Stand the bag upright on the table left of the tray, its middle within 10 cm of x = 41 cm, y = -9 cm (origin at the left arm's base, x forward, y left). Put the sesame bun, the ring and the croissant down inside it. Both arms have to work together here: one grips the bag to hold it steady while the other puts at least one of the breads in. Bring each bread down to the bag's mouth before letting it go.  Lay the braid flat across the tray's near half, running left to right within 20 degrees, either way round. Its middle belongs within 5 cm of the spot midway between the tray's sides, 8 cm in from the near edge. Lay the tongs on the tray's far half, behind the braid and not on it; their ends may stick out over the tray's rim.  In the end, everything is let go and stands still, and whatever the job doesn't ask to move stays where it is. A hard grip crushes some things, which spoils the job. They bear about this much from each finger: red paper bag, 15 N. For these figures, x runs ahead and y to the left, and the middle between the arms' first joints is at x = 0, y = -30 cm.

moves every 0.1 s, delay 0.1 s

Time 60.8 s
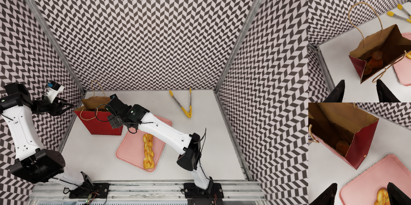C550 R452656353465577553586503552082 L387635364540564565584502446049

R537552477479519484500 L503499504
R530541481484515487500 L502500503
R530543480483514487500 L501501503
R531545478482513488500 L500501502
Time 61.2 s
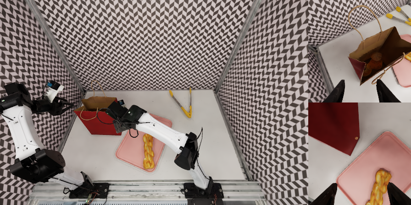C550 R458664349477586546592503539082 L387635365541563566584502446049

R529544479483512489500 L500501501
R532543477482512489500
R533535476483512492500
R533530477484512493500
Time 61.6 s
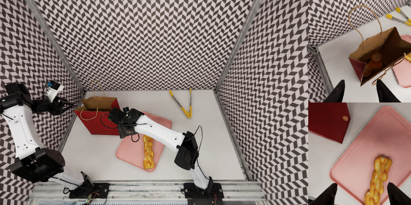C550 R464677343489594534595501530082 L387635365542563566584501446049

R536527477485513494500
R535524478485513496500
R535525477485512496500
R526516483489510497500
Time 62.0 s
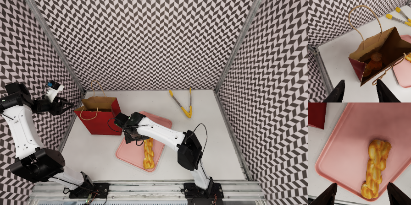C550 R474688336497598518598499518082 L387635365542563566584501446049

R522514485491508498500
R520512485492507498500
R522512485492507497500
R521510487492506497500
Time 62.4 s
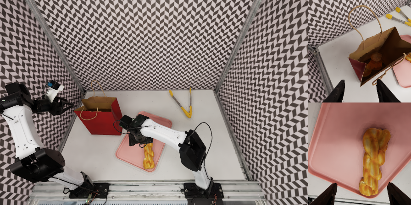C550 R478692333498599511599501512082 L387635365542563566584501446049

R519509488493506497500
R518507489494505497500
R517506489494504497500
R517505490495504496500
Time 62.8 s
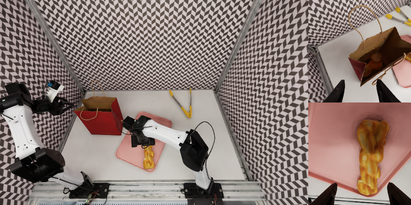C550 R480695332497600507600502508082 L387635365542563566584501446049

R518505490495504496500
R518506490495504496500
R517504490495503496500
R515501492496503496500
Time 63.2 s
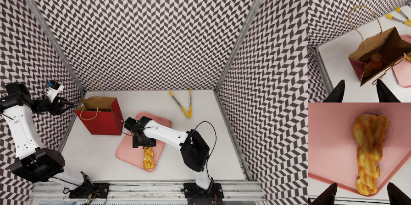C550 R481697330498600504600502506082 L387635365542563566584501446049

R513499493497502496500
R513499493497502496500
R514499493497502496500
R514499493497502496500
R513499494498502495500
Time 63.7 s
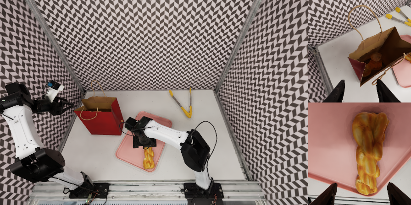C550 R482697330497600504600503505082 L387635365542563566584500446049

R510500495498501496500
R507501496499500497500
R504501498
R502501500
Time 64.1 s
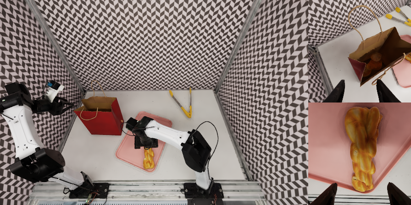C550 R484697329500600502600500504082 L387635365542563566584501446049

hold
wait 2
R499514505
R500529508
R499537509
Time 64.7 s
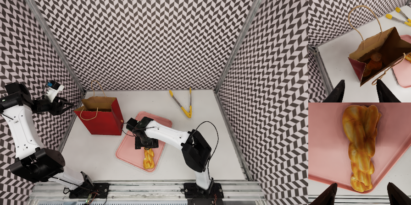C550 R486700328501600501600499503082 L387635365542563566584501446049

R497538511
R493537511
R493535509
R494532506
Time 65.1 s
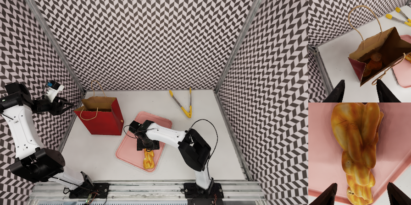C550 R486707330501600502600499503082 L387635365542563566584501446049

R495523505
R496516505
R496512504500498499495
R498512503499498499495
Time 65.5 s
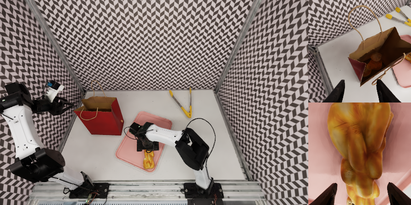C550 R485711330500600503600500503081 L387635365542563566584501446049

R499512503499498498492
R499512503499498498492
R499510502499499499492
R498504502500499500492
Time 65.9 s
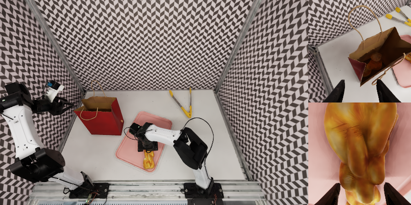C550 R486714331501600502600499504070 L387635365542563566584501446049

R498499502501500501492
R499499501500500500492
R499499500500500500492
R499499500500500500492
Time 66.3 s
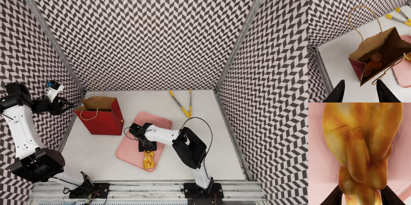C550 R485714331501600502600499504057 L387635365542563566584501446049

R499499500500500500492
R499499500500500500492
R499499500500500500492
R499499500500500500492
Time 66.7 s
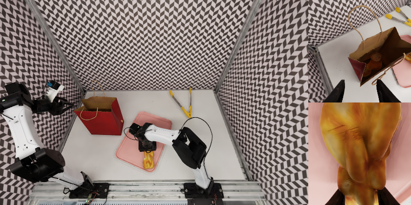C550 R485714331501600502600499504050 L387635365542563566584501446049

R500499500500500500495
R501500499500500500495
R501489499500499500506
R501478499500497500500
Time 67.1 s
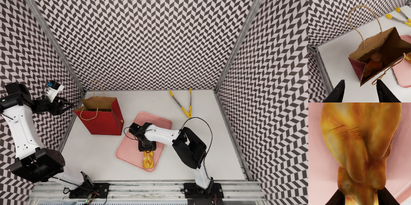C550 R485714331501600502600499504050 L387635365542563566584501446049

R501465499500491500500
R501456499500485500500
R503464498500487500500
R505474496500491500500
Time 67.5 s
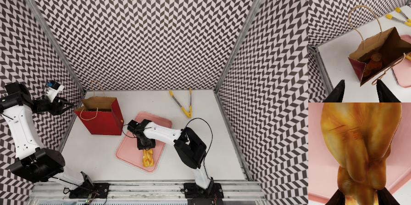C550 R483706333501600502599499514050 L387635365542563566584501446049

R507485495500495500500
R505489496
R503490498
R502490498
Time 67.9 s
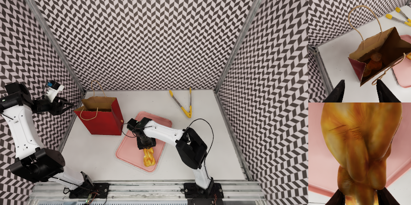C550 R485704332502600501598498518050 L387635365542563566584501446049

R501491499
R501494499
R501499499
R501502499
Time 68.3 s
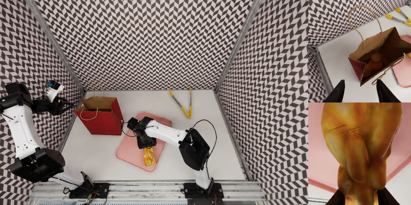C550 R485701332500600502598499518050 L387635365542563566584501446049

R501503499
R501503499
R501503499
R500502499
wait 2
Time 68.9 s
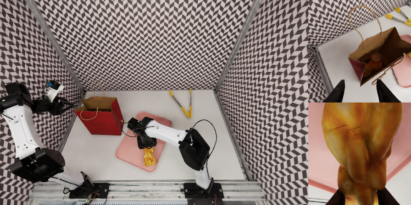C550 R485702331501600502598499518050 L387635365542563566584501446049

hold
R496501499500492500500
R492501498500484500500
R489501498500477500500
R486501498500474500500
R483500498500471501500
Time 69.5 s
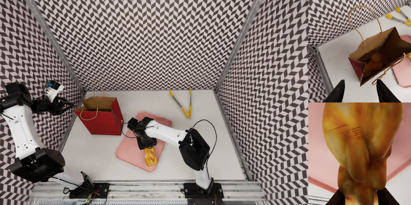C550 R485701331500600502595499531050 L387635365542563566584501446049

R482502497499470500500
R483503496499470500500
R482504495498469499500
R483504495498469499500
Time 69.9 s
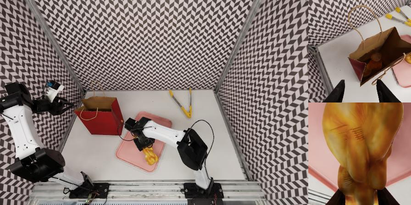C550 R481701331499600503581499558050 L387635365542563566584501446049

R482504495498469500500
R483505495498469500500
R483505494498469500500
R482505493498469500500
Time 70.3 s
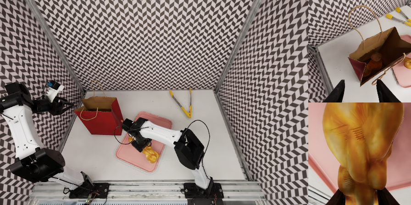C550 R477701331499600503562498579050 L387635365542563566584501446049

R482505493498469500500
R482506493497469500500
R482507493497469500500
R483516493497473500500
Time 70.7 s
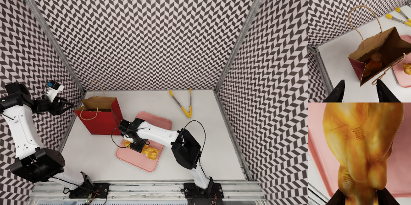C550 R473702330499600503537498593050 L387635365542563566584501446049

R486524492497477500500
R488529493497485501500
R490533494497491501500
R492531495497495501500
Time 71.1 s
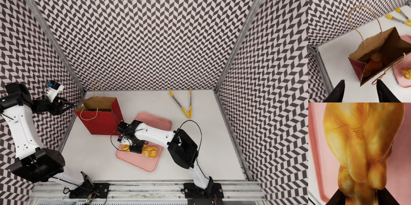C550 R472706330499600502522498598050 L387635365542563566584501446049

R491527495497496501500
R491519495498497502520
R491513495498498502520
R493510495497498501513
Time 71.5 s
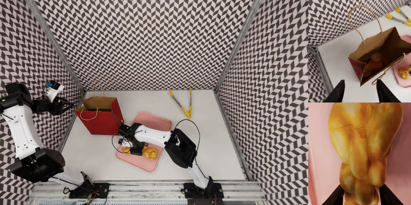C550 R472712330499600502520498598063 L387635365542563566584501446049

R494509494497498501500
R494508494497498501500
R494509494497499501500
R496490494497499500500
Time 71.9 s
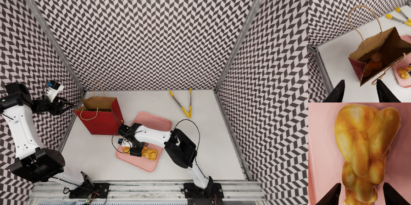C550 R470712330498600502519499598069 L387635365542563566584501446049

R498471495
R498444498
R499426499
R504443497
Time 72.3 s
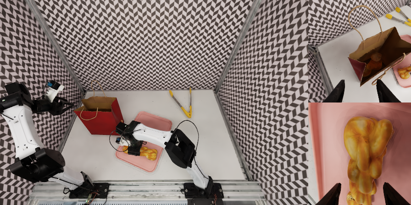C550 R467701330496600502518499598069 L387635365542563566584501446049

R510468493498500497500
R515490491497500495500
R511493493498500497500
R506493496
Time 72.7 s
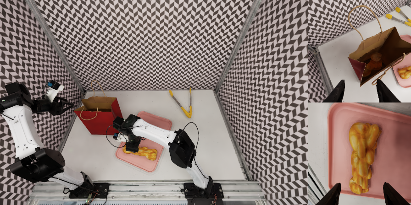C550 R468695330498600500518500598069 L387635365542563566584501446049

R504493497
R503493497
R502493498
R501493499
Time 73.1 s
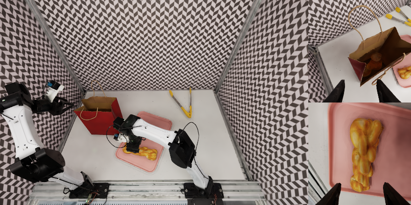C550 R469694329499600499518501598069 L387635365542563566584501446049

R500494500
R500497500
hold
hold
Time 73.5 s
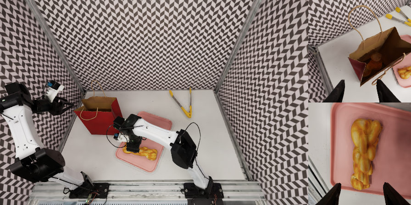C550 R470693329498600500518501598069 L387635365542563566584501446049

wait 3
R509501512500504502495
R519501523500507503495
R527500531501509505492
R520498530502508506492
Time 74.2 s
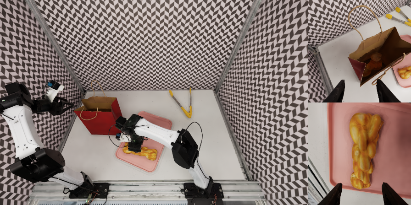C550 R473694330498600498521502598064 L387635365542563566584501446049

R519498530503507507492
R518499531503507507492
R523501534503508507492
R517500529503507506492
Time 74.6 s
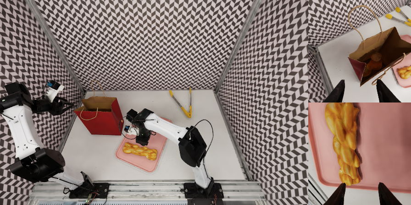C550 R482694338493600500531502595053 L387635365542563566584501446049

R518500530504507506492
R518499531504507507493
R523500535504508507500
R518499530503506506500
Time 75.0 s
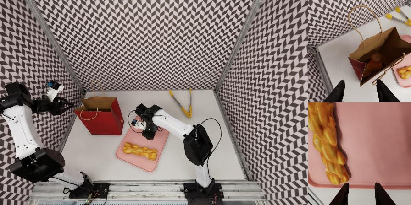C550 R489694346489599503539502592043 L387635365542563566584501446049

R519499531504506506500
R520500530504506506500
R525501534504508507500
R520499529504507505500
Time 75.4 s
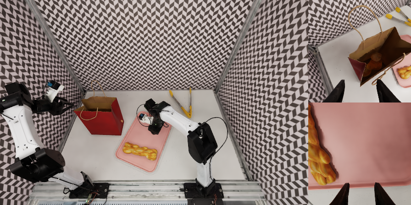C550 R498695356485599505548503588042 L387635365542563566584501446049

R520499531505507505500
R520499531505506506500
R524500535505508507500
R520499529504506505500
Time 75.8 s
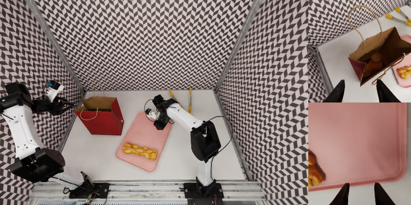C550 R506695364481598510556502583042 L387635365542563566584501446049

R521499530505507505500
R521501531505507505500
R525502536505508506500
R521502531504507505500
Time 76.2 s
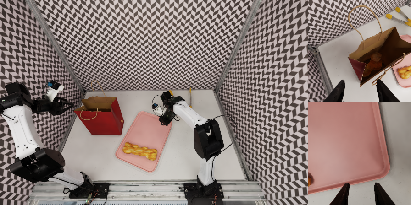C550 R514695372478596515563502578042 L387635365542563566584501446049

R521504532504507504500
R521505535504507504500
R525506541505508505500
R520506535504506504500
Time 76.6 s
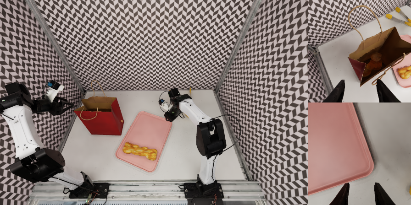C550 R520694378476595519568502573042 L387635365542563566584501446049

R522506536505507504500
R521506537505507504500
R525506543506509505500
R521506536505507504500
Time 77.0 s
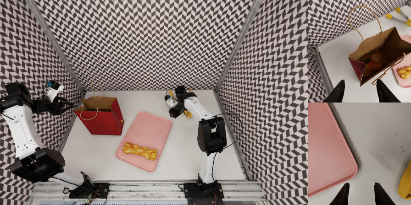C550 R528695386475594525574502567042 L387635365542563566584501446049

R524506536505508504500
R524505538505508504500
R526505542506509504500
R523507536505508504500
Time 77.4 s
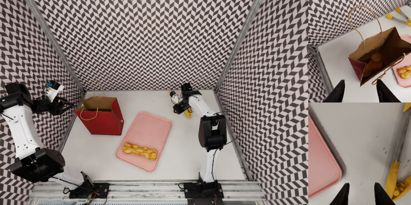C550 R536695396475591531580501560042 L387635365542563566584501446049

R521507531504508503500
R516506528504507503500
R515505529504506503500
R516506526504506503500
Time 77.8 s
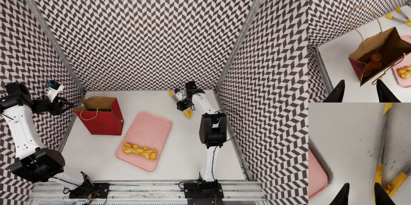C550 R541696401475590535583501556042 L387635365542563566584501446049

R515507524503506503500
R512507521502505503500
R511507520502504502500
R510507519502504502500
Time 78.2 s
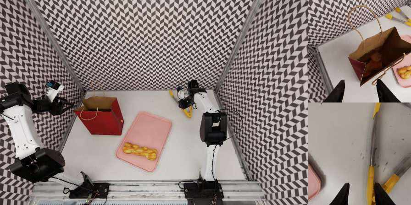C550 R545696405475589538585501553042 L387635365542563566584501446049

R511507518502504502500
R512507518502504502500
R510507517502504502500
R508507515502503502500
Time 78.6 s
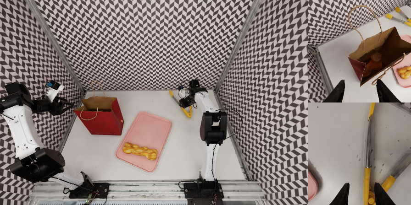C550 R547696407475589539586502551042 L387635365542563566584501446049

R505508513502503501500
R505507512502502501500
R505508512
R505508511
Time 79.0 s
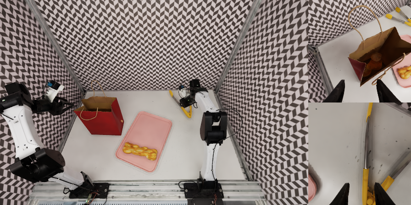C550 R547696408475588540586501550042 L387635365542563566584501446049

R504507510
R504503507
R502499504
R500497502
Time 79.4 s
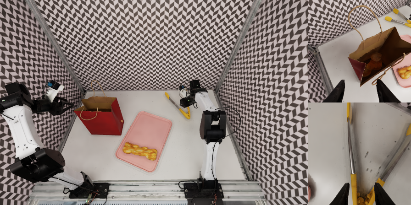C550 R548698410476588541587502549042 L387635365542563566584501446049

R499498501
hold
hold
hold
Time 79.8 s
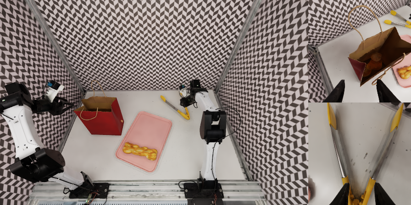C550 R548698410475588541587501549042 L387635365542563566584501446049

hold
R491501491499492500500
R483503484499485500500
R475511480499479500500
R471519478499477500500
R470527488500482500500
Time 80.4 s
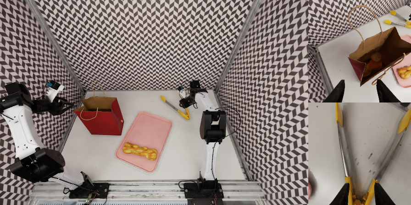C550 R545701407470588537581503559042 L387635365542563566584501446049

R471531500501487500500
R479527506501492499500
R485532506500495499500
R488529505499497499500
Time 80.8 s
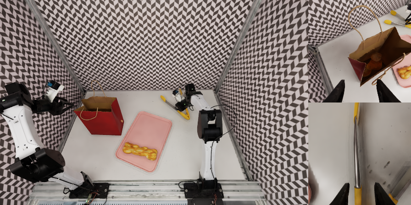C550 R538708408466587535575503566042 L387635365542563566584501446049

R489522506
R490519505
R492513503500498499493
R494506502501499499493
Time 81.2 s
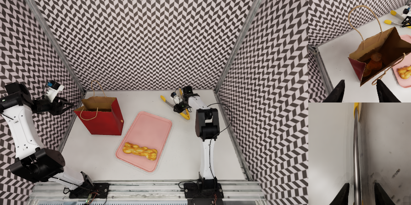C550 R536715410466588533574503567039 L387635365542563566584501446049

R496502501501499499486
R496502500501499499486
R496502498500499499486
R496503497499499499486
